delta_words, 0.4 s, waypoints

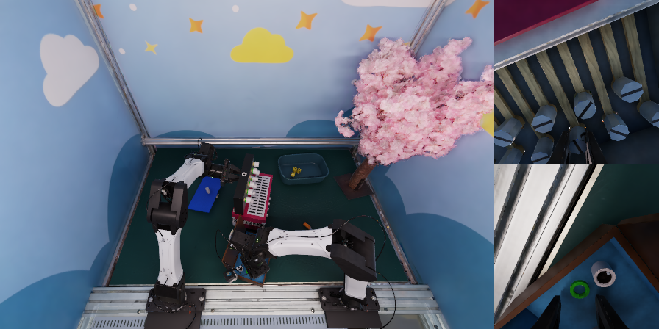R 21 875 226, -15 99 -7, -50 -1 87, 35. L -6 704 537, 98 15 -10, 15 -34 93, 17. Camera 903, 1 76 65, 100 -1 0

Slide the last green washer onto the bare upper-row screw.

R left 6 down 8 ccw 1 tipright 1 close 1 L right 0 tipaway 0 close 7
